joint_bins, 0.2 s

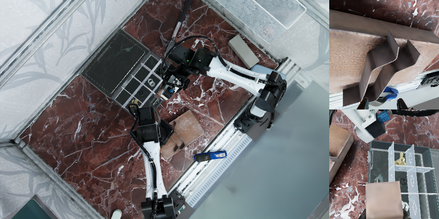R joints 15 104 90 -55 -41 -77, 367 -96 189, 10 70 -70, 97 7 22, 29. L joints -38 112 93 -75 27 -40, 232 27 117, -33 -31 -89, 11 -95 29, 29. Camera 265 17 1157, 5 -5 -100, -74 -67 0

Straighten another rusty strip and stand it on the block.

136 105 105 135 143 126 0 130 131 133 126 139 119 81
